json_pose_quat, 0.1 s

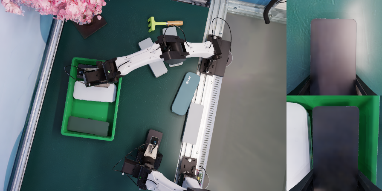R 505 -90 48, 42 -15 -90, 8 -98 20, 68. L 190 214 18, -4 -43 -90, -100 7 1, 68. Camera 250 88 1191, 3 -10 -99, -98 -22 0
{"right": {"position": [0.505, -0.090, 0.048], "rotation": [0.089, 0.972, 0.060, 0.208], "gripper": 0.068}, "left": {"position": [0.190, 0.214, 0.018], "rotation": [0.162, 0.665, -0.714, 0.147], "gripper": 0.068}}

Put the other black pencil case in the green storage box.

{"right": {"position": [0.508, -0.091, 0.031], "rotation": [0.093, 0.970, 0.061, 0.215], "gripper": 0.057}, "left": {"position": [0.191, 0.214, 0.035], "rotation": [0.159, 0.668, -0.713, 0.143], "gripper": 0.057}}
